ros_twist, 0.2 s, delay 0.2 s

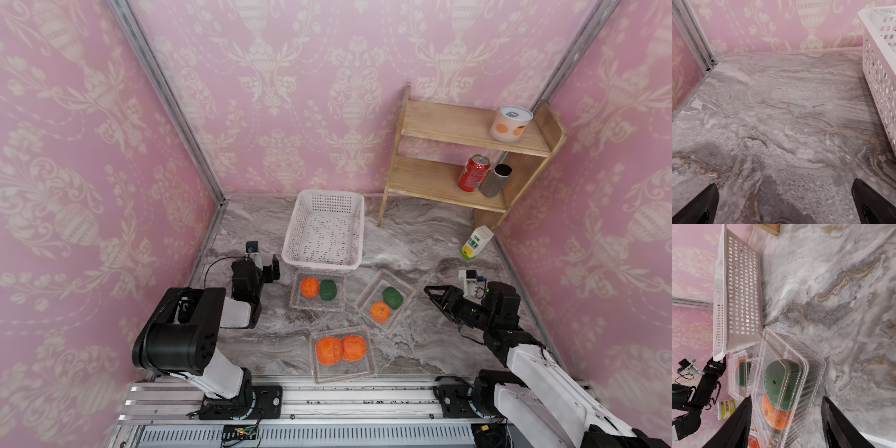R 249 -218 100, 65 60 -47, -14 -51 -85, 51. L 387 323 76, 92 11 -37, 9 -99 -8, 95. Camera -53 66 798, 63 0 -77, 0 -100 0

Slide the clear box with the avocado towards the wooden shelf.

right_twist: {linear: {x: -0.006, y: 0.017, z: -0.008}, angular: {x: 0.11, y: 0.13, z: -0.03}}
right_gripper: {position: 0.050}
left_twist: {linear: {x: 0.000, y: 0.000, z: 0.000}, angular: {x: 0.00, y: 0.00, z: 0.00}}
left_gripper: {position: 0.095}
